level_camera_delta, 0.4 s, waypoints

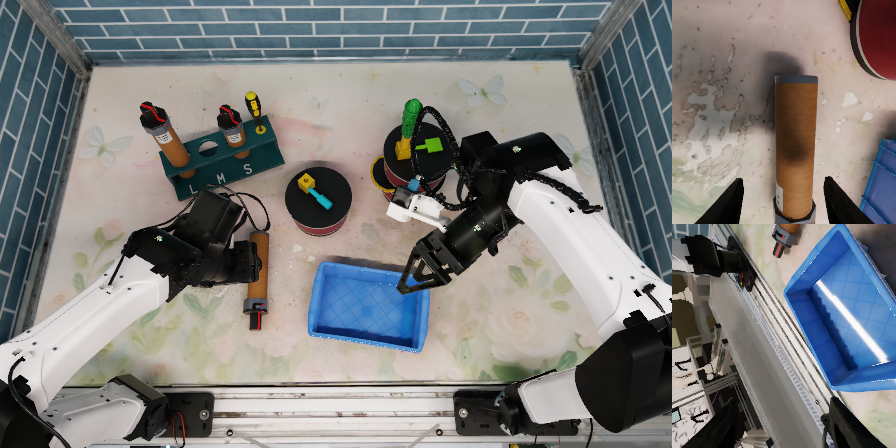R 106 650 172, -63 66 -42, 48 75 45, 63. L -175 778 232, 19 95 23, 98 -20 4, 59. Camera 845, -1 93 37, 100 1 0

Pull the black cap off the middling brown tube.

R502498494497500499501 L509501503502501496501
